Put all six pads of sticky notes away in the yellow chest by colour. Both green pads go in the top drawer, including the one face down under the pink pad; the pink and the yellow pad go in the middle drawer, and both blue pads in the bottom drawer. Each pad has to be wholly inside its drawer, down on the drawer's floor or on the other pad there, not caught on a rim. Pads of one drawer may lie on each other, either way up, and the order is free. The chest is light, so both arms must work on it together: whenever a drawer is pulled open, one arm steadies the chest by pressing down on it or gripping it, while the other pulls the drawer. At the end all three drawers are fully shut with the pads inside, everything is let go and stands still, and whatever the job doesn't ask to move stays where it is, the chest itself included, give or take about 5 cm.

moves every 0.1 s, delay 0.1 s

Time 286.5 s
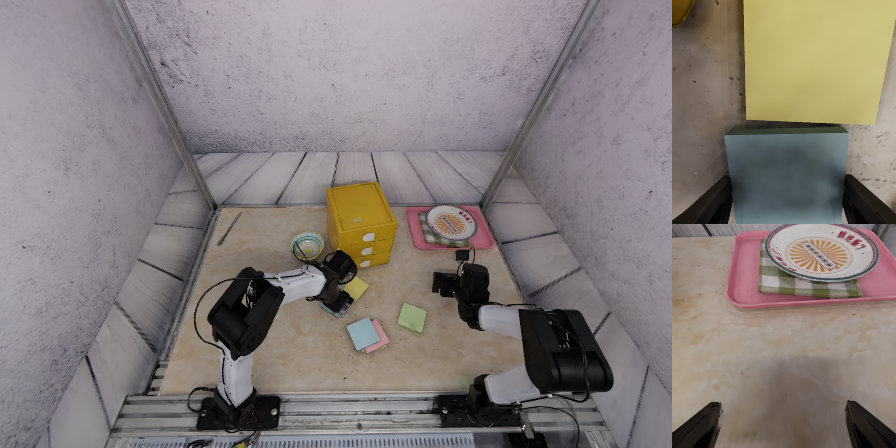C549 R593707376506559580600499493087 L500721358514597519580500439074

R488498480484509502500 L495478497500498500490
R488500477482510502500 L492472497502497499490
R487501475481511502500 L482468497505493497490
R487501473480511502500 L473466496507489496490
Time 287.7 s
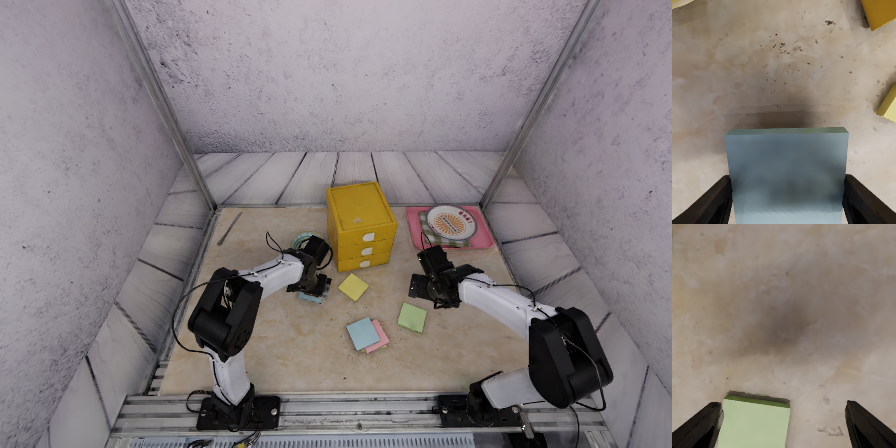C549 R572705358509593534596501472087 L481715368506597522597500476074

R476499459472511508500 L493508516501490500490
R478498461474510508500 L496509510501494500490
R482497467478507506500 L497505508502496500490
R485496474482506505500 L497502507502497500490
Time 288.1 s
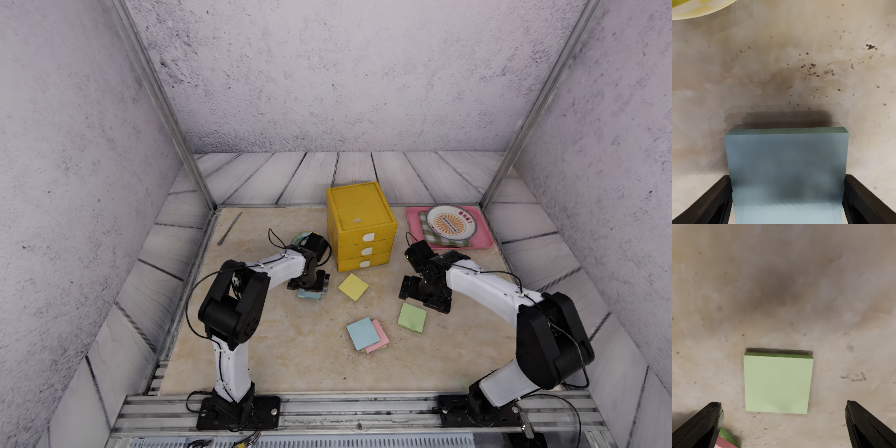C549 R563705350503599512593501464087 L479719371504598521599500484074

R492497481488504502500 L497500506502497500514
R496497485492502501500 L497499506502497500514
R499497489494501500500 L497499505502497500512
R500497492495501499500 L497499505502497501500
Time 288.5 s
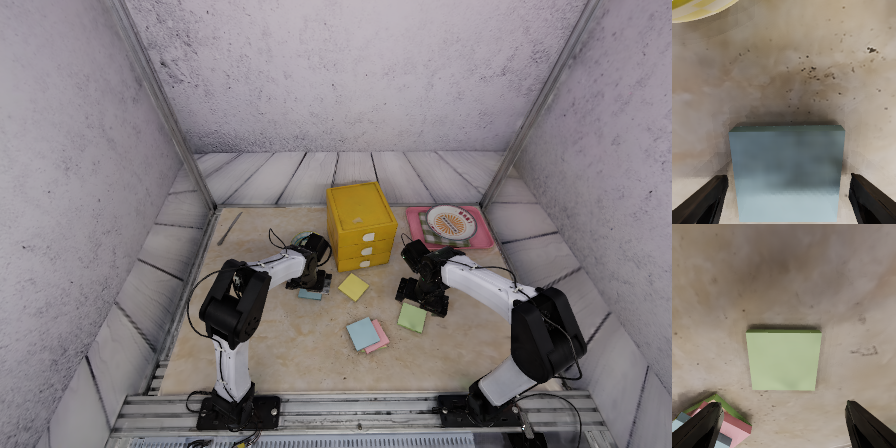C549 R561704346500600502592501460087 L480719372504598521599500484086

R500497493496500499500 L497500504502497501500
R500497494497500499500 L497500503
R500498495 L498500502
R501498496
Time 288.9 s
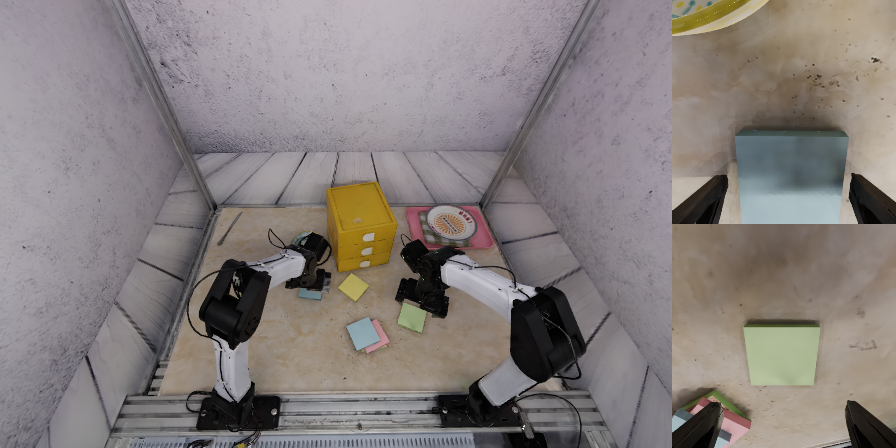C549 R560704345500600500592500460087 L479719373503597523599500487086

R501499498
hold
hold
hold
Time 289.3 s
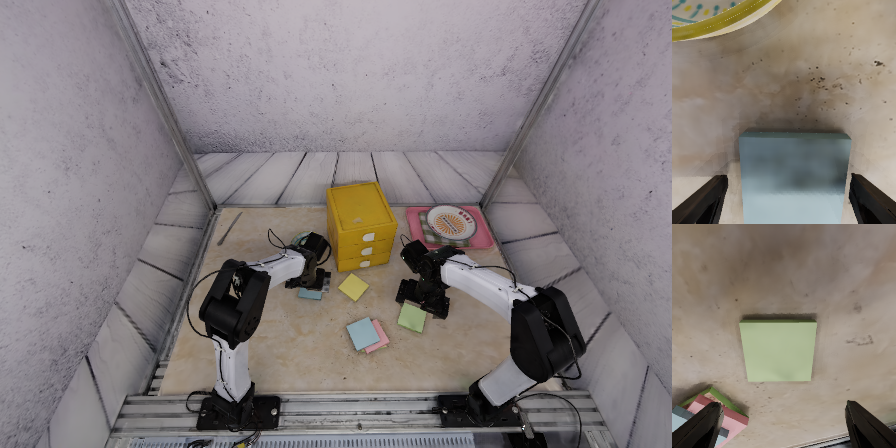C549 R561704344500600498592499460087 L479719373502597524599501487086

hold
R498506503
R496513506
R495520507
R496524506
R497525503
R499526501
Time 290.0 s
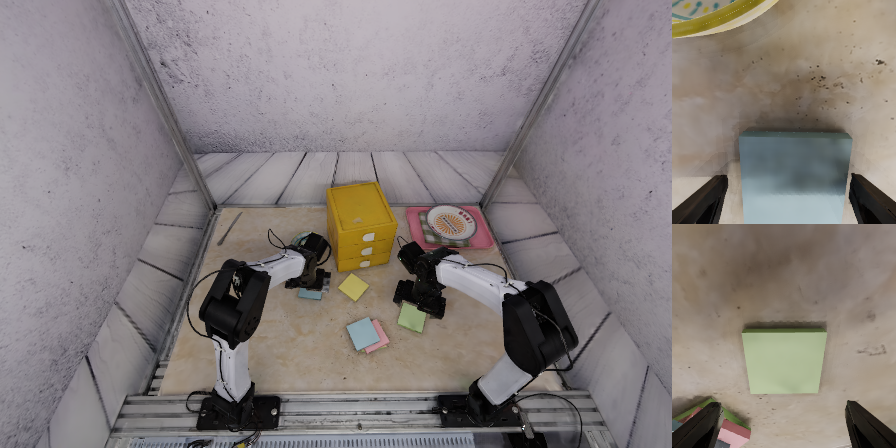C549 R560708346501600498592498460087 L479719373502597523599501487086

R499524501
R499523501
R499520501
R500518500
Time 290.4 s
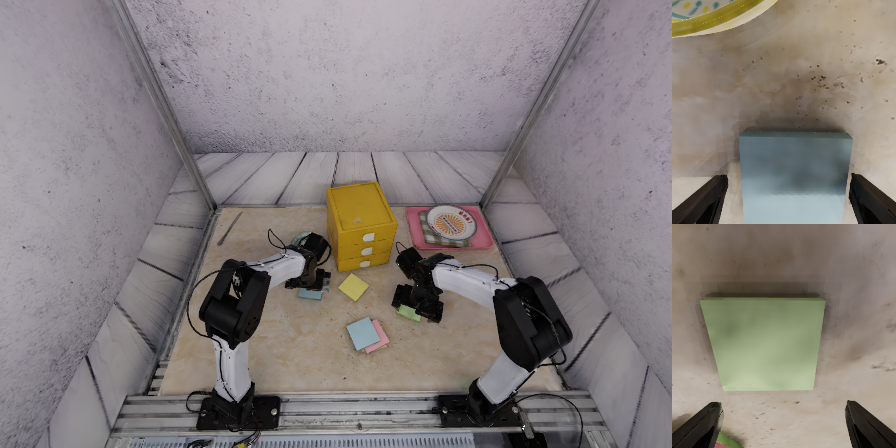C549 R560714346501600498592498460087 L479719373502597523599501487086

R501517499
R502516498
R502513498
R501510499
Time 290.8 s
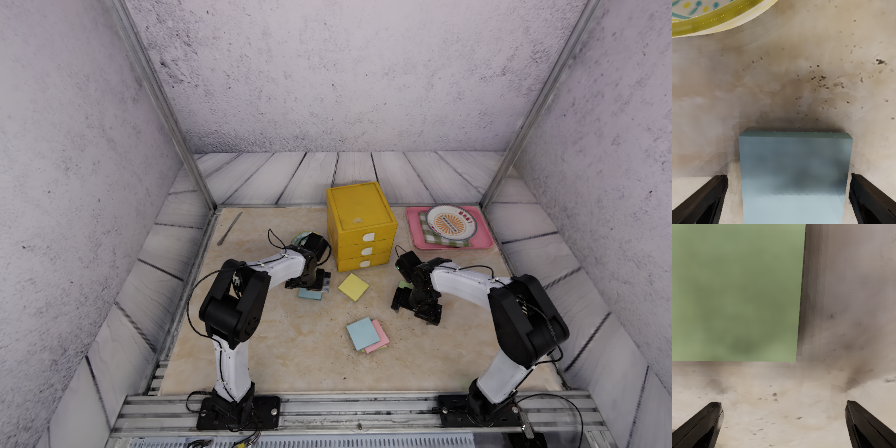C549 R560718345500600498592499460087 L479719373502597523599501487086

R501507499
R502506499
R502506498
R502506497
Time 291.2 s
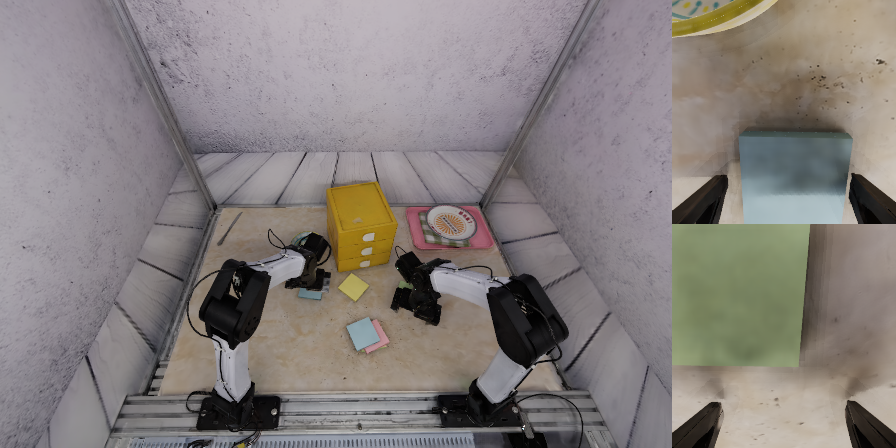C549 R559719346500600499592500460087 L479719373502597523599501487086

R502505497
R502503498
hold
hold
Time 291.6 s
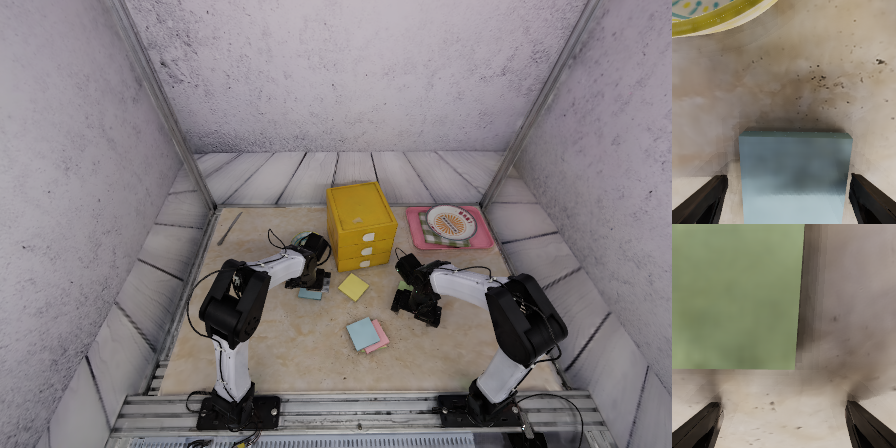C549 R560720345500600499592499460087 L479719373502597523599501487086

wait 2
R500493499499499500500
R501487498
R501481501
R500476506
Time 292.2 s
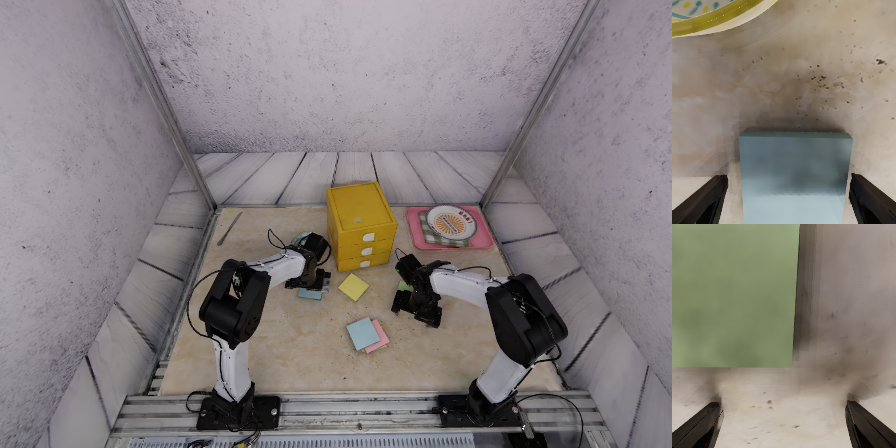C549 R560720344501600497592498460087 L479719373502597523599501487086

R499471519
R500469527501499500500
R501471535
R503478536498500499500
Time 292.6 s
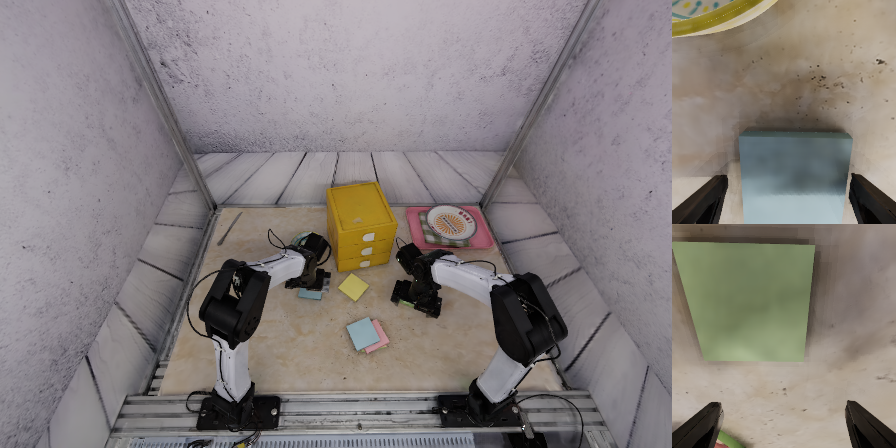C549 R559712351499600500591500460087 L479719373502597523599501487086

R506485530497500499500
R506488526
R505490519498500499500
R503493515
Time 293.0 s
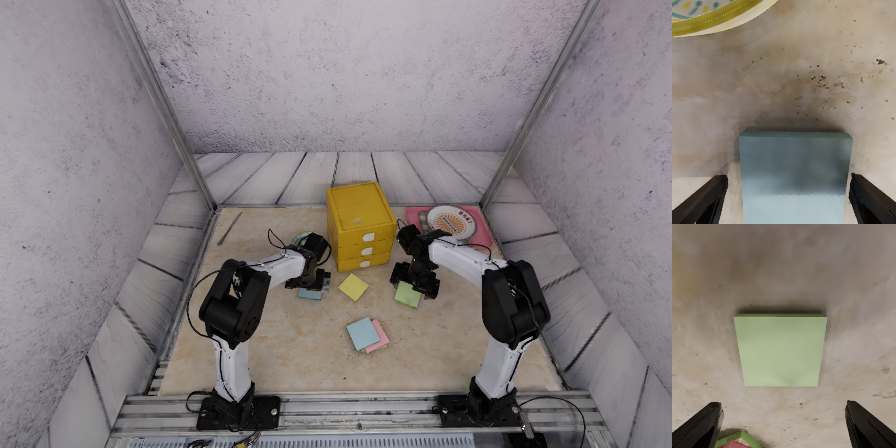C549 R559708363500600499591500458087 L479719373502597523599501487086

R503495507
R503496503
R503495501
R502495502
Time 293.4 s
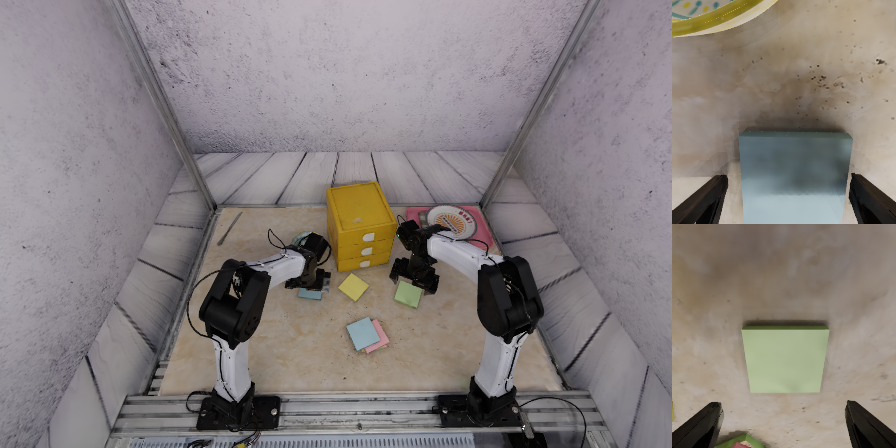C549 R560708365500600498591499458087 L479719373502597523599501487086

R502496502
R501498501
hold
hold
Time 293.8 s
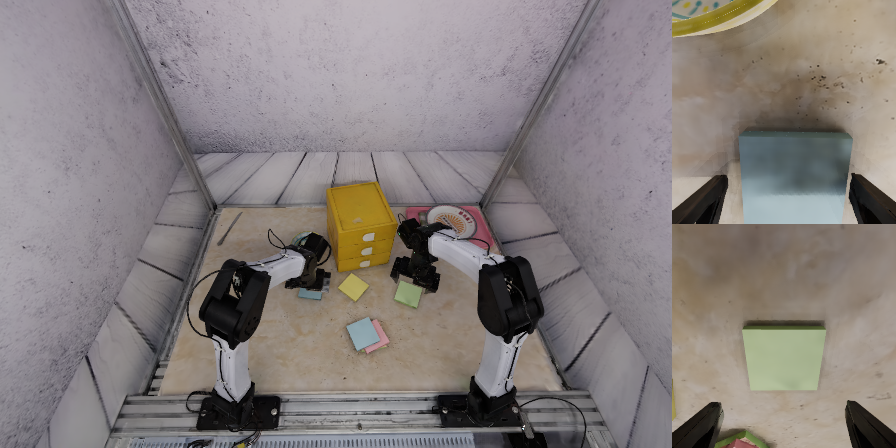C549 R560707365500600498591499458087 L479719373502597523599501487086

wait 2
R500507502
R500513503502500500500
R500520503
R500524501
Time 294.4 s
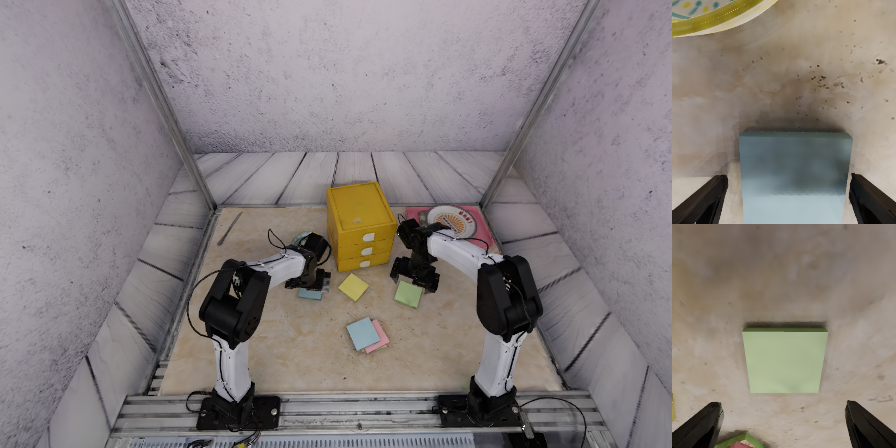C549 R560708366500600498591499459087 L479719373502597523599501487086

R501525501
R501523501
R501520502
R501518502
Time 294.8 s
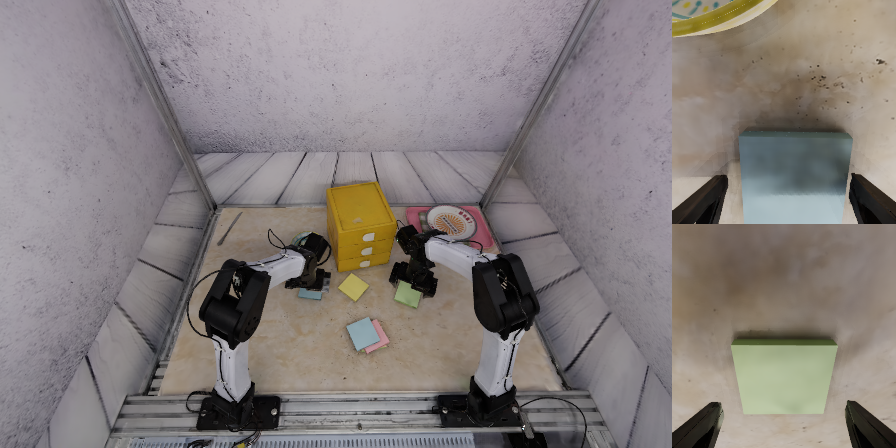C549 R560714365500600498591499459087 L479719373502597523599501487086

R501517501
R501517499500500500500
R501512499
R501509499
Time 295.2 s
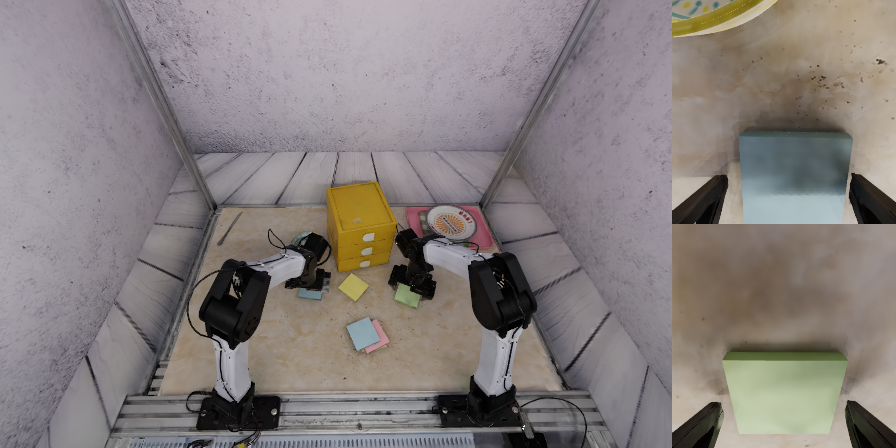C549 R560718366500600498591499459087 L479719373502597523599501487086

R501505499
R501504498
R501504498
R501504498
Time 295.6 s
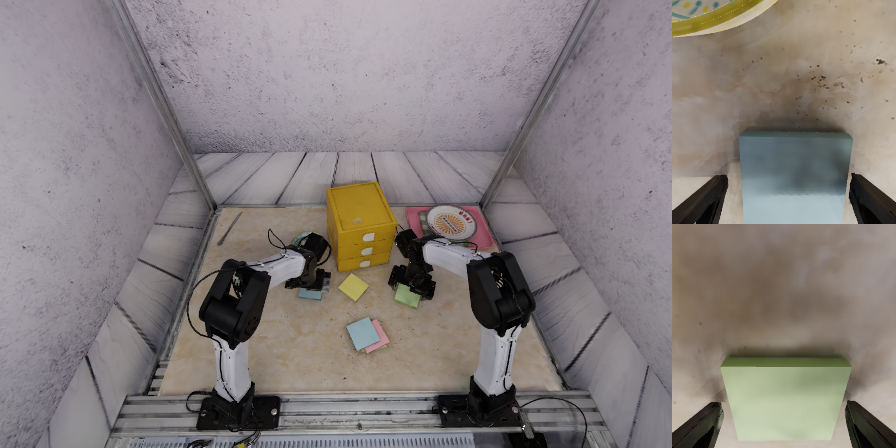C549 R560719366500600498591499459087 L479719373502597523599501487086

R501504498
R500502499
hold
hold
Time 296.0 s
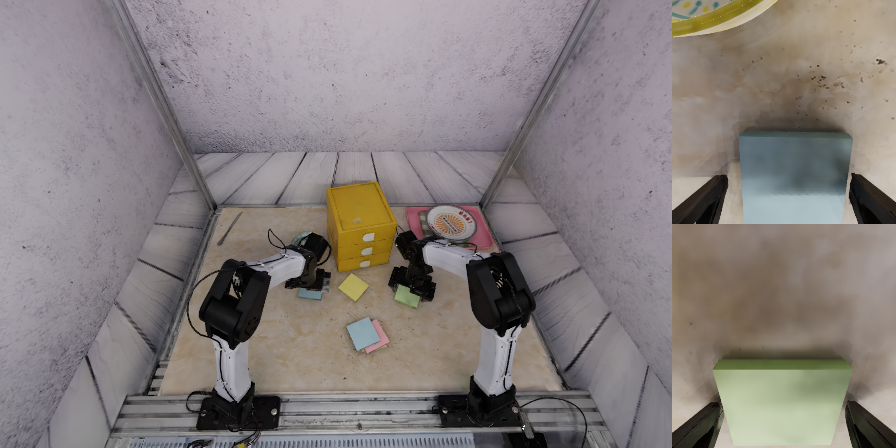C549 R560720365500600498591499459087 L479719373502597523599501487086

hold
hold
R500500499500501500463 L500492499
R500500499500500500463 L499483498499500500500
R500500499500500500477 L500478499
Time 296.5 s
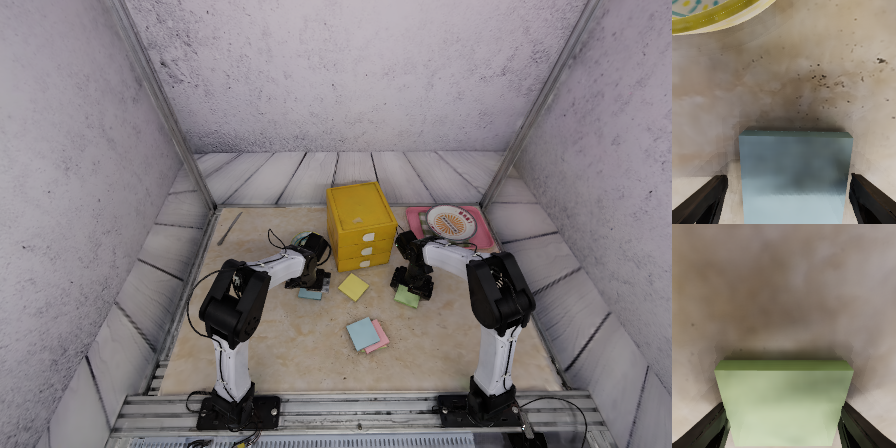C549 R560720366500600498591499459074 L478719372502597522599501487086

R501500498499501499477 L502472503502501499500
R501490497499501499477 L506470503507502498500
R501480497 L509469499511504497500
R505475499499507500490 L515469492516509496500
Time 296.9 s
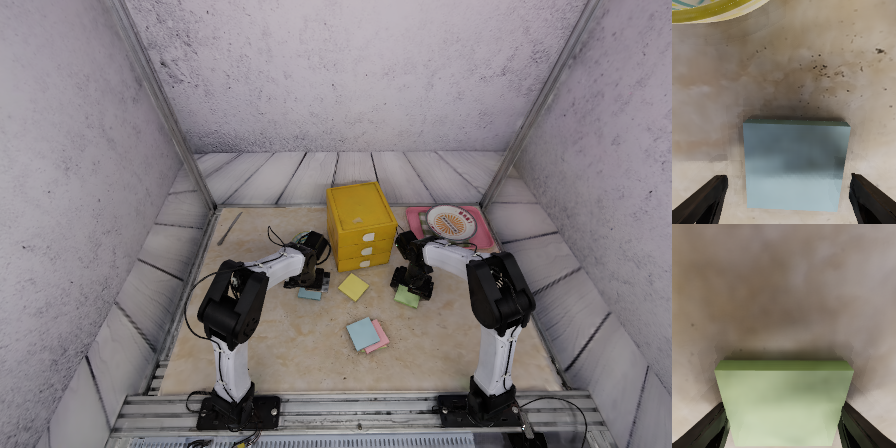C549 R560720365500600498591499459074 L478716371502598521599501487086

R509470502500513500490 L522472486520513495500
R514473513502522501490 L533473488525518494500
R518476521503530501490 L542472495529520491500
R518484527503533500490 L551473506529522489500
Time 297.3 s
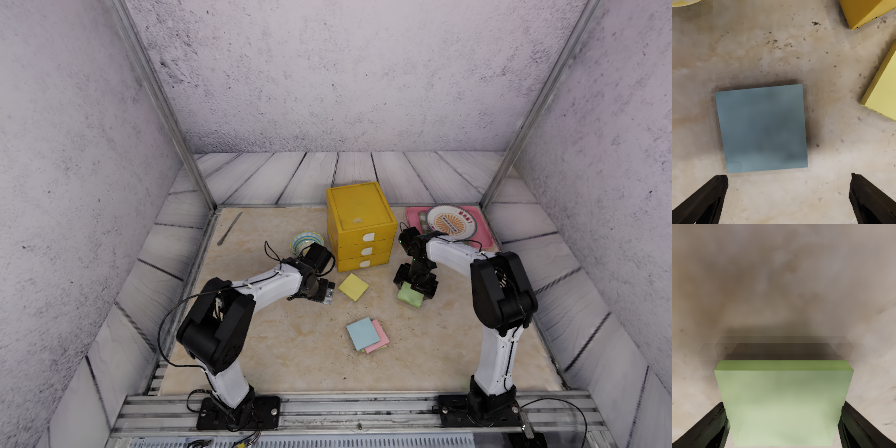C549 R564716366501600496585497447074 L484712362509594533596500473086

R516493529502533500490 L556474515529523488500
R511504524500527500490 L559476526526523488500
R509511519499522500490 L559479529523523487500
R505513511500514500490 L555484531518520489500
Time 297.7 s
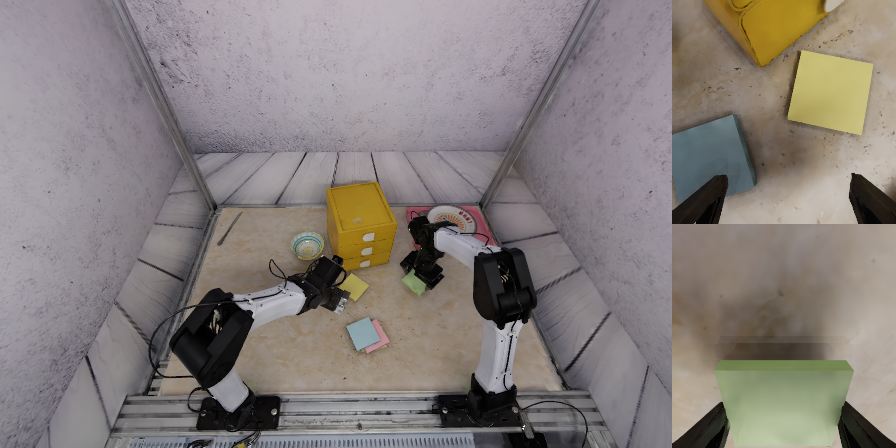C549 R569715375500600498566499425074 L498709362526584547587500451086

R502512509501508500490 L550487530514518490500
R500507507502504500490 L543483528512514491500
R500504504 L537479526511511491500
R500503502500502500514 L527480520510507493500
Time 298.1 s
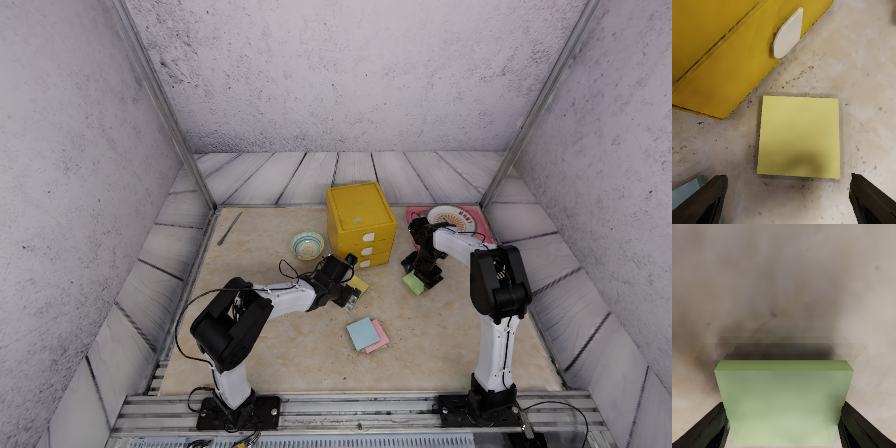C549 R569718377500600498560499420074 L509712368537579548579500439086

R500502501500502500514 L520482515508505494500
R500502501500502500512 L515484511506503495500
R501502501 L513484510506502495500
L513485510506502495500
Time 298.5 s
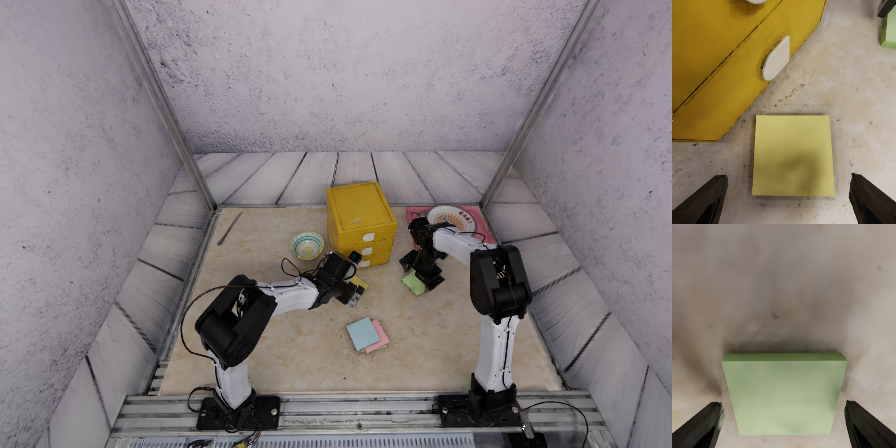C549 R569718377500600499559499419086 L512711370541577549577500436086

L512485510506502495500
L511487509505502496500
L508490506503501497500
L504495503
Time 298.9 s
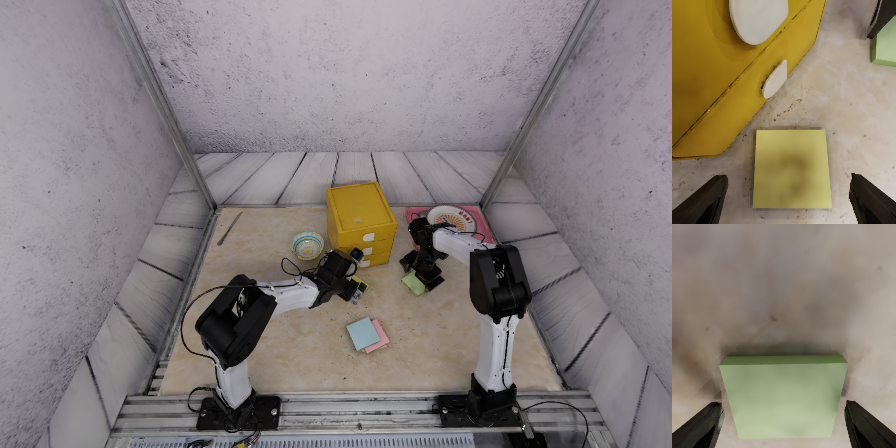C549 R569719377500600498558499419086 L514708373544573552576500435086

hold
L499502499
L499502499
L499502499
L499502499
L499501499
L499501499
L499501499
L499501499
hold
L502507500
L504513500500500500500
L505519501
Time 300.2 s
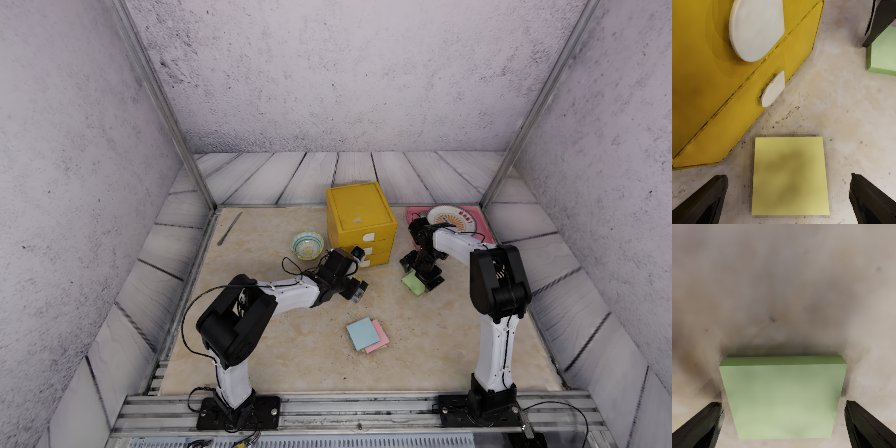C549 R570719377500600498558499418086 L515708373545573552576500435086

L504520501
L501518501
L498517500
L497515500
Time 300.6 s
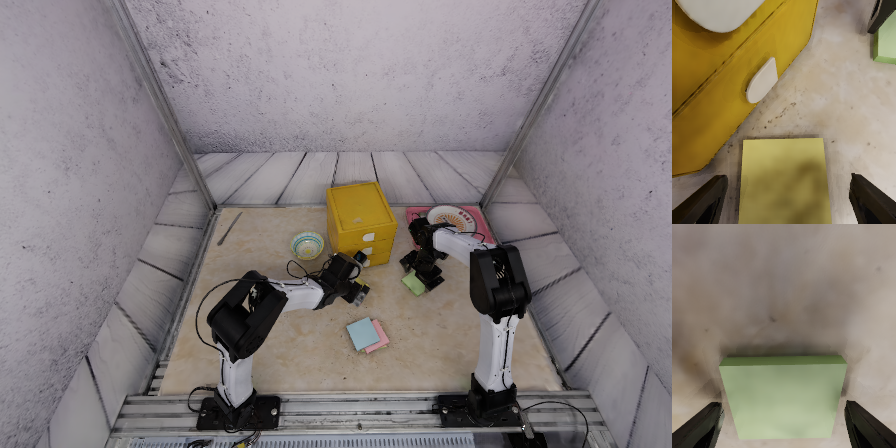C549 R570719377500600498558499418086 L517713373545573551575500434086

L497514501
L497514500
L497514500
L496511500
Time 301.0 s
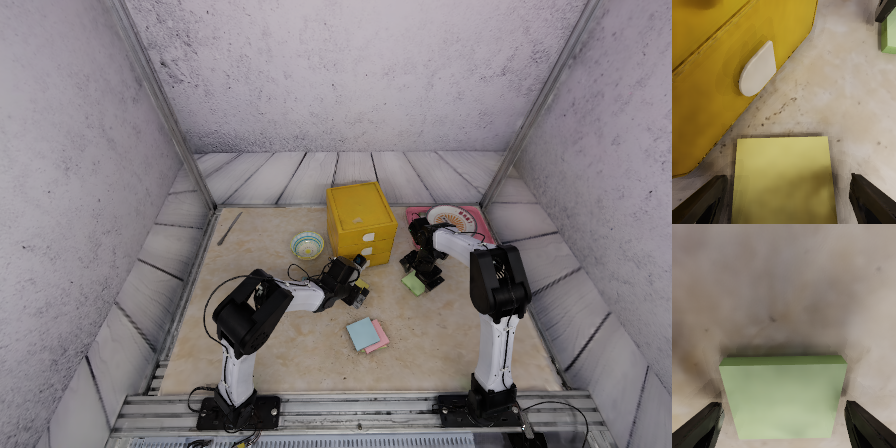C549 R570719377500600498558499418086 L517717373545573551575500434086

L496507500
L496504500
L496503500
L496504499
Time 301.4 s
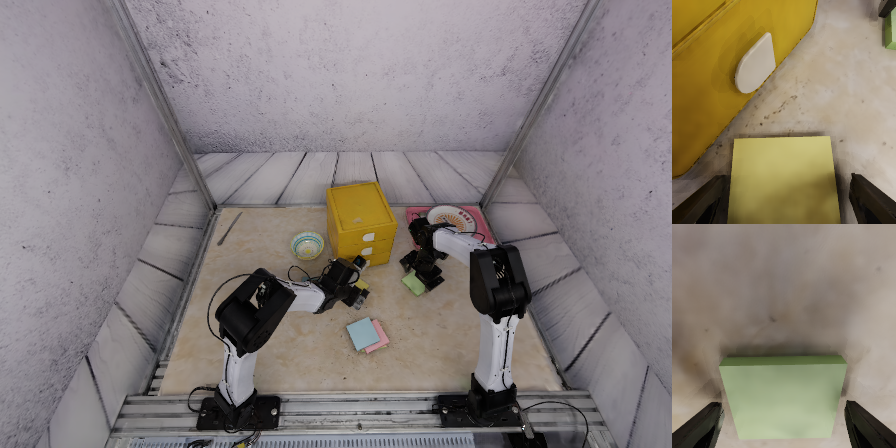C549 R570719377500600498558499418086 L517719373546572552575500434086

L495504499
L496504499
L497502500
hold
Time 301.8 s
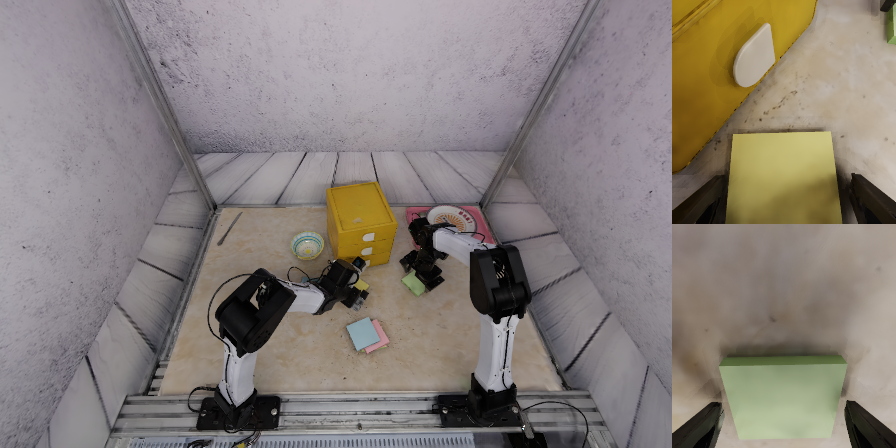C549 R570719377500600498558499418086 L516719373546573552575500434086

hold
hold
L500501499499500501464
L500500499499501501464
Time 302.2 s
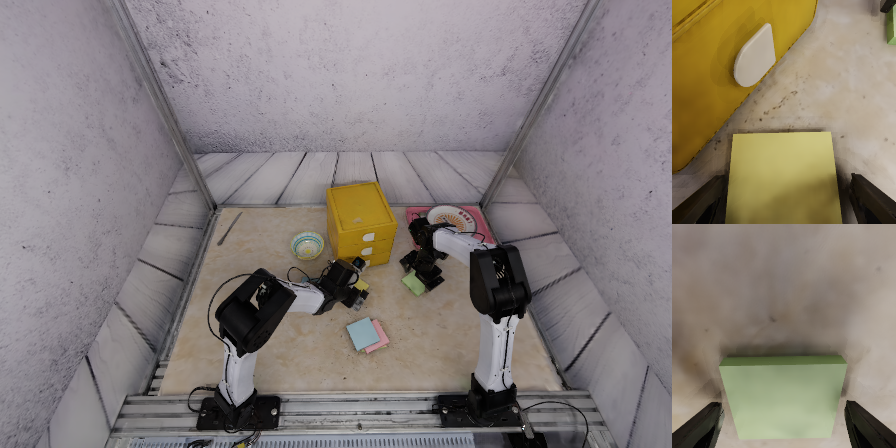C549 R570719377500600498558499418086 L516719373546572552575500434080

L499501499499501501477
L499501499499500501477
L499494499499500501477
L499488499
L497483496
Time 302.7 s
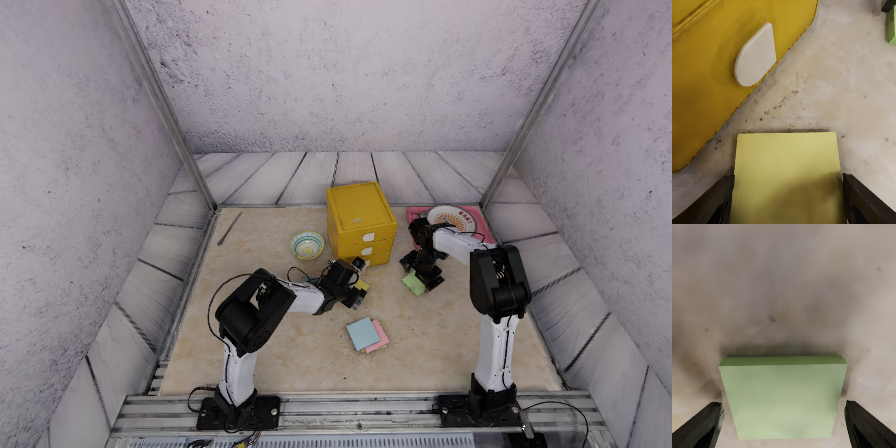C549 R570719377500600498558499418086 L516719373545572552575500434074

L495478493
L486473482
L480469474
L468472461502500498490
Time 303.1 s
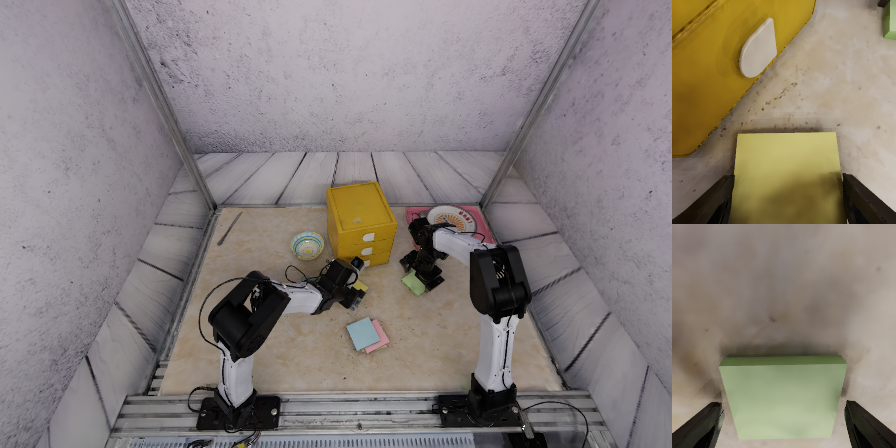C549 R570719377500600498558499418086 L513717369544575550575500434074

L461475456503500498490
L456484455503501498490
L454490459503501498490
L459497469503501498490
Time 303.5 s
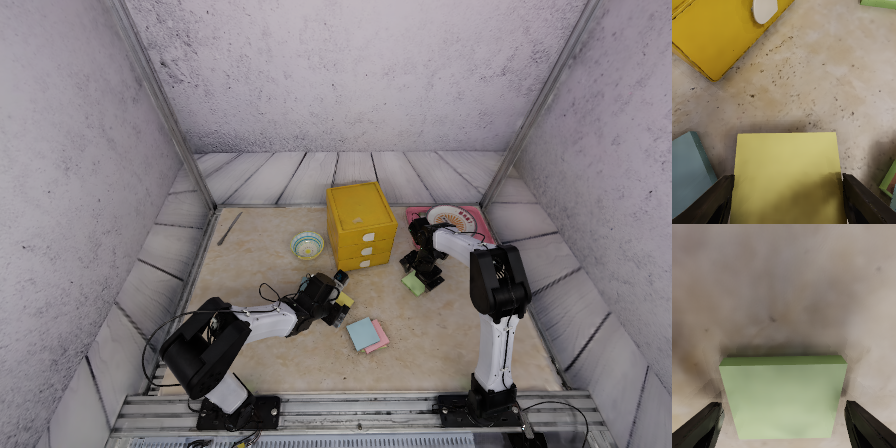C549 R570719377500600498558499418086 L500712354544574550575500434074

L462502477503501498490
L474504486503501498490
L482504491503502498490
L494500498505503497490
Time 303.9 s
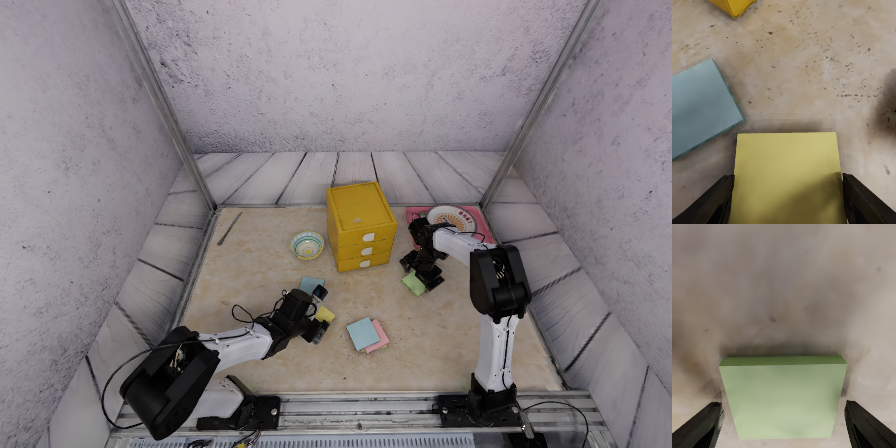C549 R570719377500600498558499418086 L486716344542576550577500436074

L500498503506502496490
L504496505506502496490
L505498506505502497490
L504497505504502498490
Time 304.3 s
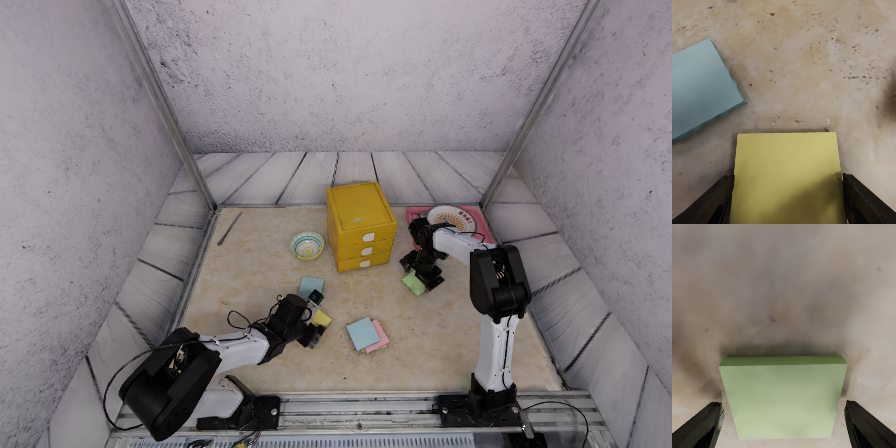C549 R570719377500600498558499418086 L484719343543575550577500436074

L503496504504502498490
L502496503503502498514
L502495503503502498514
L502495502502502498512
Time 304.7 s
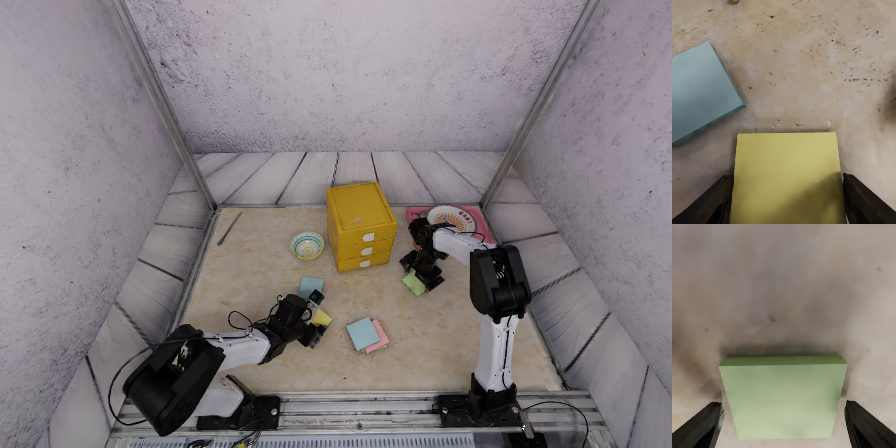C549 R570719377500600498558499418086 L485719344543574551576500435080

L502496502502502499500
L502496501
L502497501
L501497501
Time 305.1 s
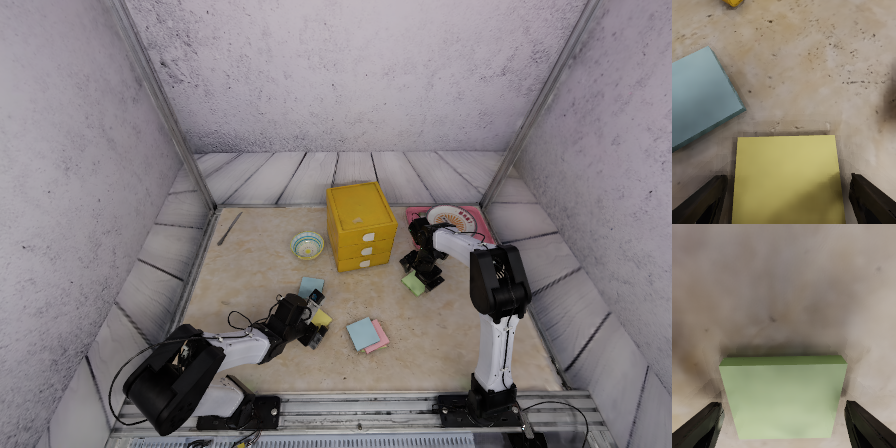C549 R570719377500600498558499418086 L485719344544574551575500434086

L501498501
L500498501
hold
hold
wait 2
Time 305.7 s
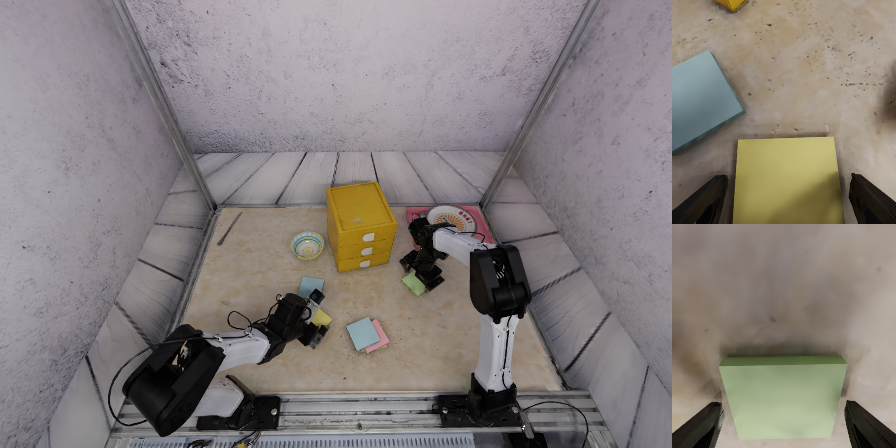C549 R570719377500600498558499418086 L485718344545573551575500434086

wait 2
R500491499499499499500 L499496499
R500481498 L499492497499499501500
R501478498500498499500 L498486497
R503479497500497498500 L498484497497499502500
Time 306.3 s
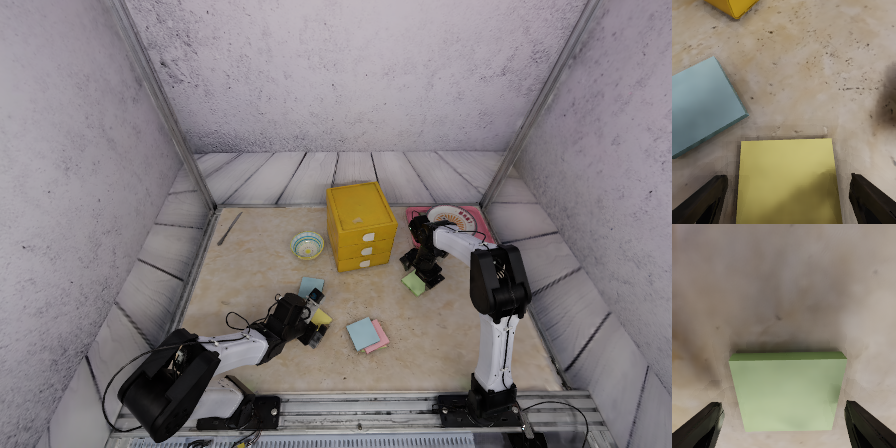C549 R569716378500600499558499418086 L485716344546572552575500434086

R507482495504491494500 L500479501497499502500
R510482497508485491500 L501477503497499502500
R512482497514477487500 L504464510497498502500
R512484497518470483500 L506453516497498501500
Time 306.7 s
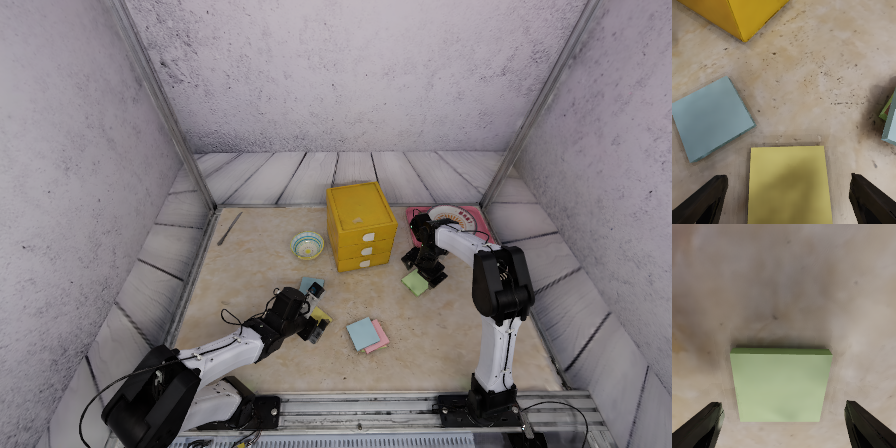C549 R572714377504600501563498423086 L486708346546571553575501434086

R506487499522467482500 L510440526498497500500
R502487504526466483500 L511435531499496500500
R496488509527468485476 L513440533498496500491
R492487513528470487476 L513450534497496501491
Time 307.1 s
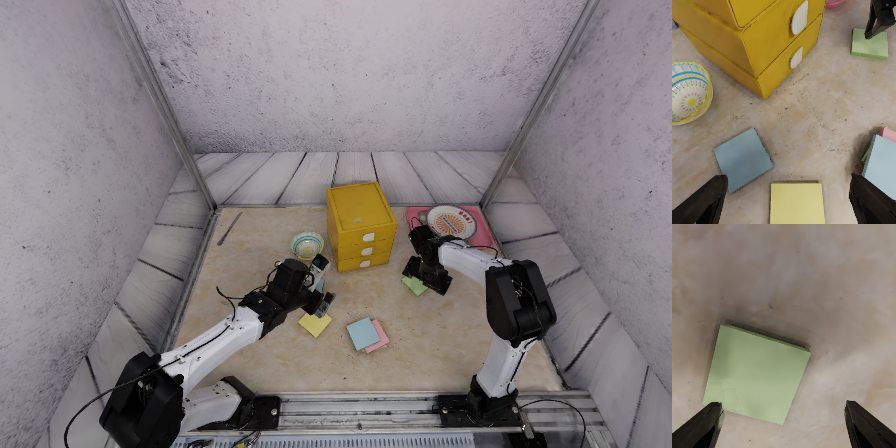C549 R574713371515597519584498445081 L491684357547566558577501436084

R485486518529472489487 L514459538496495501495
R481486518529474491500 L515461541497494501500
R477484519529476493500 L517463548499493499500
R473483519529478495500 L519466552500493499500
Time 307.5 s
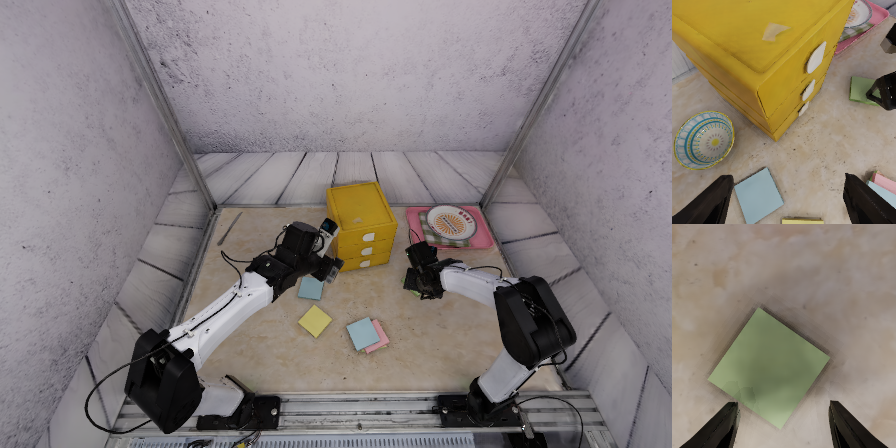C549 R570714371514589542596498471063 L498666371548563561579501438078

R469481520529480497500 L520473558501492498500
R465481520529481498500 L522479563502492498500
R461480520528483500500 L522489564502492497500
R458479520528484501500 L522496563502492497500
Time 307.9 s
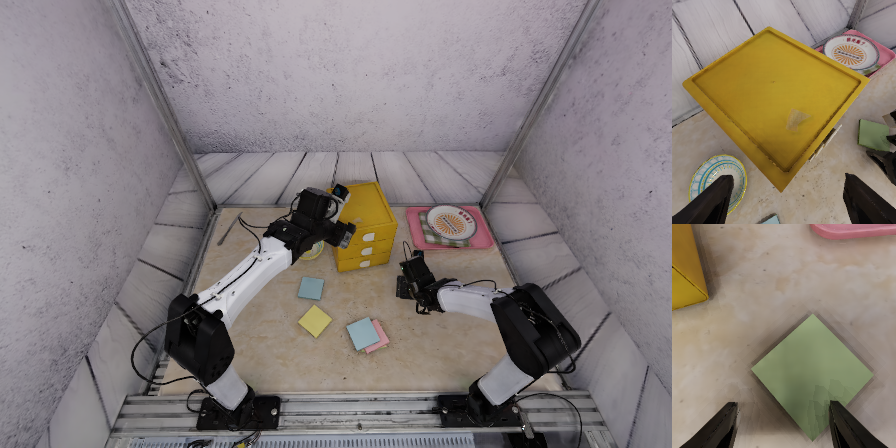C549 R562715372506579561600498492063 L506654391547558567582501442078

R454480520527485502500 L519504556502493497500
R452485518525486502500 L517507550503493498500
R451488515523488502500 L512508539502494498500
R451487515522490503500 L510505532503495498500
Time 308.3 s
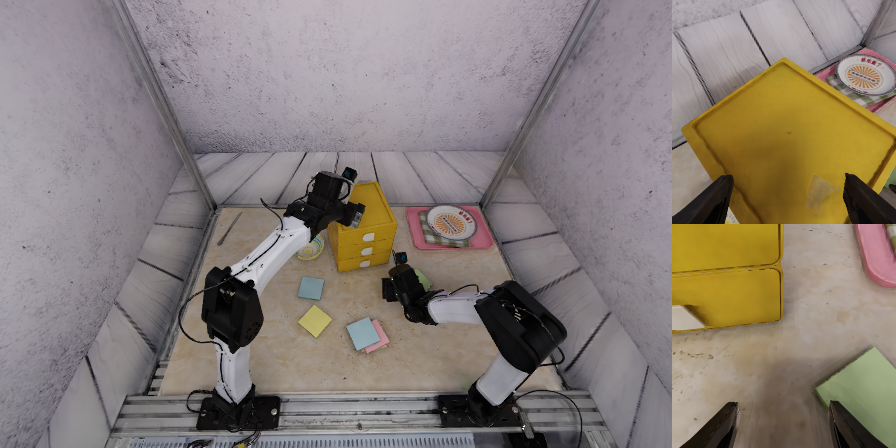C549 R548714376494566575600499509063 L513655407545555570584501446078

R454487514521492504500 L506501521502496498500
R457485515519494505500 L503499514502497498500
R463482515517496505500 L502499510501497498500
R468480514515497505500 L501500509501497498500
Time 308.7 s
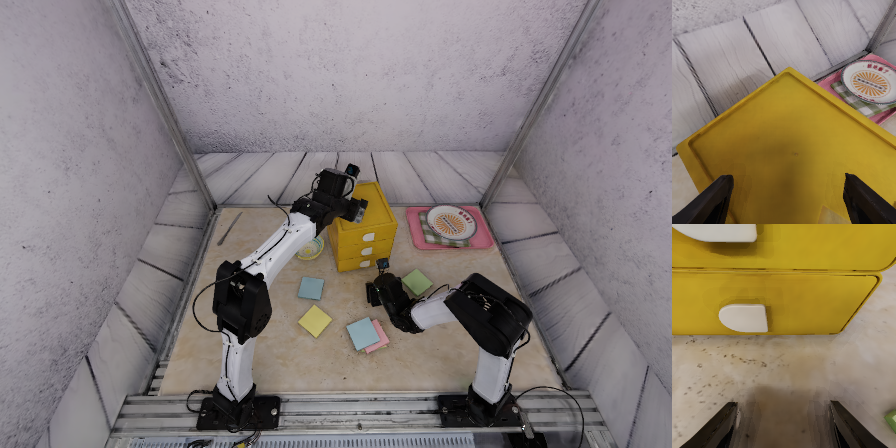C549 R535717377486556581598497519063 L514656412544554572585501447078

R480481510512498505500 L502501508501497499500
R489484507509499504500 L502501508501497499500
R494486505507500503500 L501502507
R496488504506500502500 L501503505
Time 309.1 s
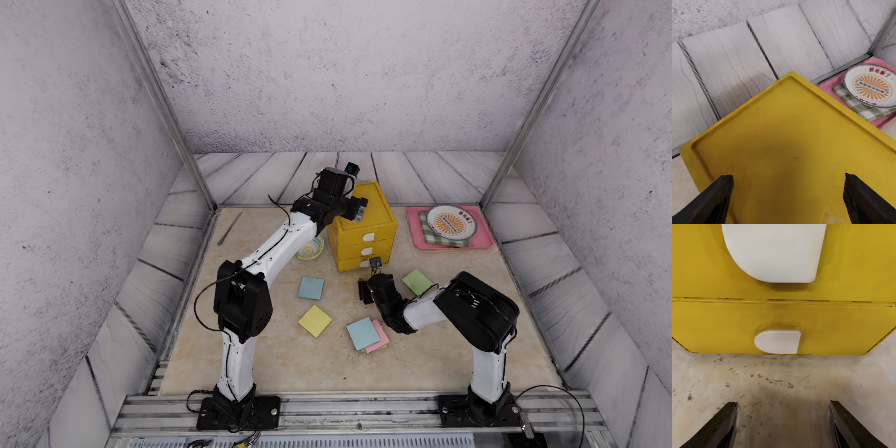C549 R529715379482550585598498522063 L514656413543553573586501449078

R496489503505500502500 L501502502
R496490503505500502500
R496491503504500502500 L501498500
R497493501503500502500
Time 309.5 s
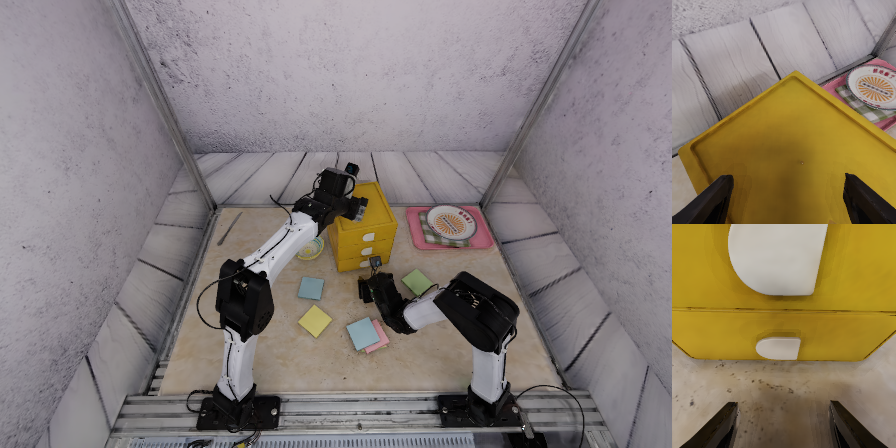C549 R529713380482548586598498521063 L514656414542553573586500450078

R498496501
hold
hold
hold
